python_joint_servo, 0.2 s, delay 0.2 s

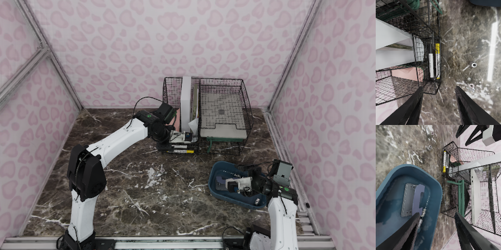R joints -23 49 31 -39 -46 -112, 240 -272 138, 62 51 -59, 68 1 73, 60. L joints -37 119 110 -58 4 57, 390 -2 137, 26 -29 -92, -96 4 -28, 59. Camera -127 -62 879, 65 -1 -76, -1 -100 1
right.servo_j([-0.396, 0.851, 0.549, -0.672, -0.794, -1.956])
right.gripper.move(0.060)
left.servo_j([-0.651, 2.077, 1.920, -1.011, 0.067, 0.998])
left.gripper.move(0.059)

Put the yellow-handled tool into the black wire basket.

left.servo_j([-0.658, 2.036, 1.896, -1.011, 0.060, 0.984])
left.gripper.move(0.060)
